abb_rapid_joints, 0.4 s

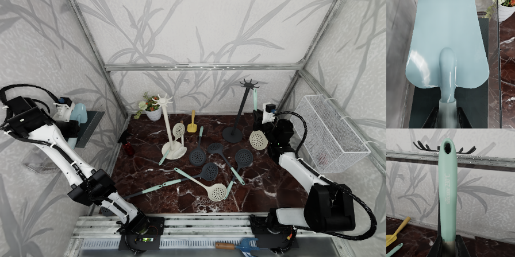R joints 3 78 49 30 -11 -4, 445 -252 313, 97 24 2, 24 -97 6, 15. L joints 50 103 136 -89 22 42, 297 552 368, 62 15 -77, 6 -99 -15, 20. Camera -122 60 869, 64 0 -77, 0 -100 -1
T_ROB_R: MoveAbsJ [2.8,78.1,49.0,30.1,-11.2,-3.5], vmax, fine, tool0;
T_ROB_R: g_MoveTo 14.8;
T_ROB_L: MoveAbsJ [49.5,103.2,136.4,-88.8,22.0,42.3], vmax, fine, tool0;
T_ROB_L: g_MoveTo 19.9;

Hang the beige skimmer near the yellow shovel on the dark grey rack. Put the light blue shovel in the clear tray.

T_ROB_R: MoveAbsJ [4.3,90.6,47.3,54.3,-9.8,-0.5], vmax, fine, tool0;
T_ROB_R: g_MoveTo 0.0;
T_ROB_L: MoveAbsJ [48.6,103.0,134.0,-89.3,18.5,43.4], vmax, fine, tool0;
T_ROB_L: g_MoveTo 0.0;
